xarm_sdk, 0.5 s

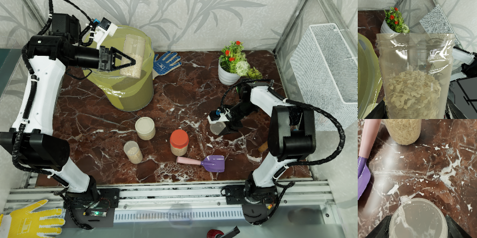R 265 -194 65, -13 57 -81, 97 25 2, 67. L 343 125 368, 15 -92 -37, -56 -39 73, 64. Camera -127 -12 887, 46 -2 -89, -3 -100 1
right.set_servo_cartesian([265.1, -194.4, 65.2, 178.7, -35.8, 105.2])
right.set_gripper_position(603)
left.set_servo_cartesian([342.9, 125.1, 367.9, 117.2, -34.9, -7.3])
left.set_gripper_position(576)

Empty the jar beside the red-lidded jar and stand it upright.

right.set_servo_cartesian([259.0, -200.5, 18.6, 180.5, -33.4, 105.1])
right.set_gripper_position(289)
left.set_servo_cartesian([411.6, 146.1, 395.3, 118.4, -18.1, 11.9])
left.set_gripper_position(209)
